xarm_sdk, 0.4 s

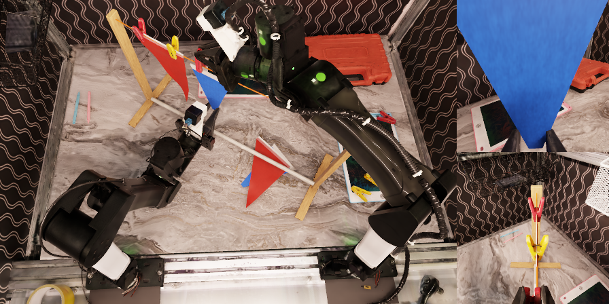R 396 68 381, 49 81 -32, 85 -52 -1, 14. L 385 62 176, 84 -54 2, -54 -84 -4, 23. Camera -7 29 866, 37 -1 -93, -4 -100 -1
right.set_servo_cartesian([396.0, 67.7, 380.6, -178.5, -71.4, 57.2])
right.set_gripper_position(129)
left.set_servo_cartesian([384.5, 61.6, 175.6, -69.8, -87.3, -143.1])
left.set_gripper_position(216)

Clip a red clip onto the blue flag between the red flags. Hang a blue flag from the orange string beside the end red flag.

right.set_servo_cartesian([404.4, 73.7, 365.2, -179.8, -72.7, 57.1])
right.set_gripper_position(0)
left.set_servo_cartesian([387.4, 62.5, 176.1, -76.4, -86.8, -136.7])
left.set_gripper_position(156)
